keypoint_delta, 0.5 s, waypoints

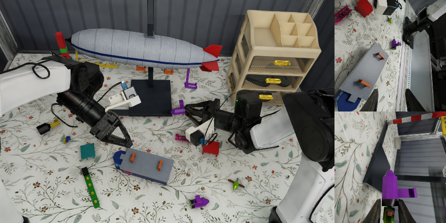R 99 606 495, -84 24 49, -16 -97 21, 22. L -76 551 344, 76 55 -36, 18 -70 -69, 37. Camera 696, 4 78 63, 100 -5 0

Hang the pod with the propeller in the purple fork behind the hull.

R541502548497438528506456507 L499501500502495496501502502
